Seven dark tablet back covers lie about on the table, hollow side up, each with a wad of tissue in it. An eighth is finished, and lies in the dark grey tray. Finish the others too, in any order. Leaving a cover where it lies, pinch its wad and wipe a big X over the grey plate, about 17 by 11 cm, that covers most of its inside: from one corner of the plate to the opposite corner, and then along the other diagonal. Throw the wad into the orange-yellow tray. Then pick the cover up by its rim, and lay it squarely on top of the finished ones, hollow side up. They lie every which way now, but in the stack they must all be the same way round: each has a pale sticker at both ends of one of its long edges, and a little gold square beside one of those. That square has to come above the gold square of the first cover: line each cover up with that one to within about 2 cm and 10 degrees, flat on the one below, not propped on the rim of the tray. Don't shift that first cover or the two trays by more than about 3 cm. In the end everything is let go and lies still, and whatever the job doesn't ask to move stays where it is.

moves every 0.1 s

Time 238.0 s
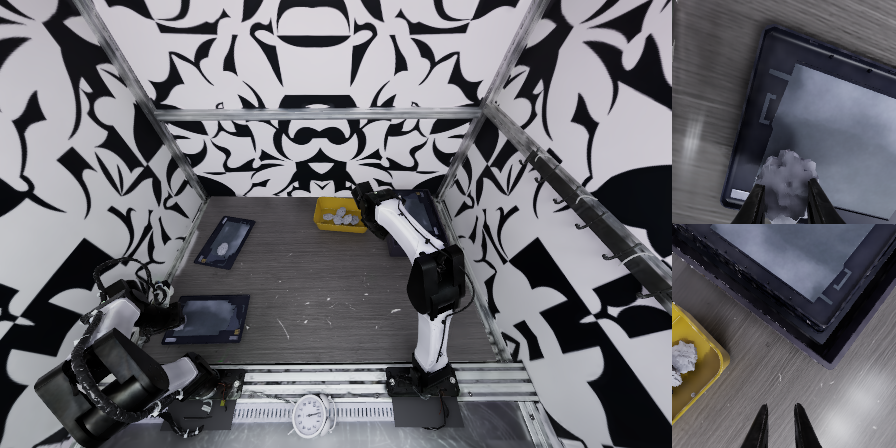C552 R542666370539586532564500423020 L375694300498599514594497534030

L492496528499496502490
L491500533500495503490
L489503544500496503490
L489500536502496504490
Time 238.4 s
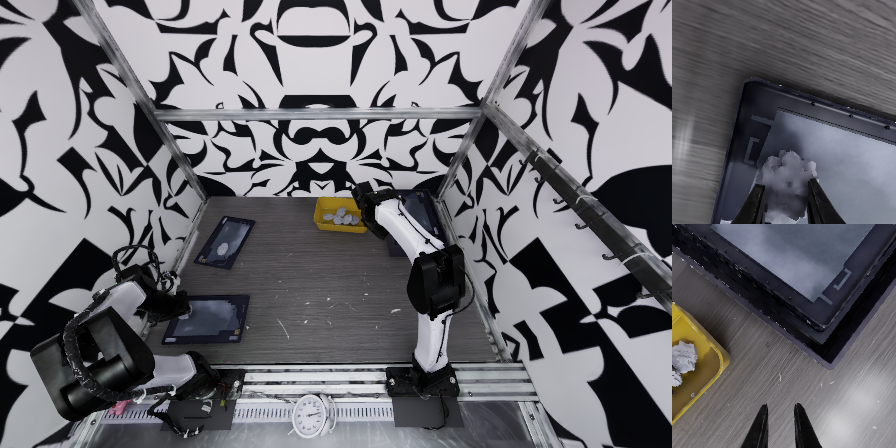C552 R542666370539586532564500423020 L375696309500599511594496535030

L488499523503495505490
L490499511503496505490
L492501507502497504490
L493504505501497503490
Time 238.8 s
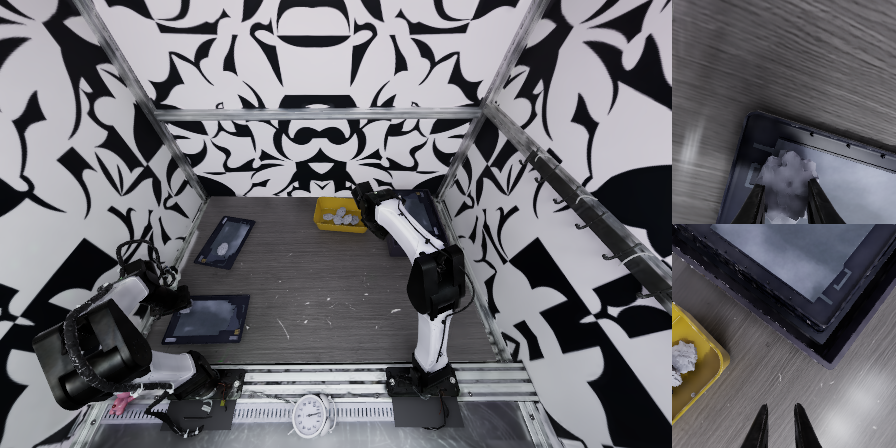C552 R542666370539586532564500423020 L373697313498599513593497536030

L495506503500498503490
L497508501500498502490
L502508502500498502490
L506508504500498502490
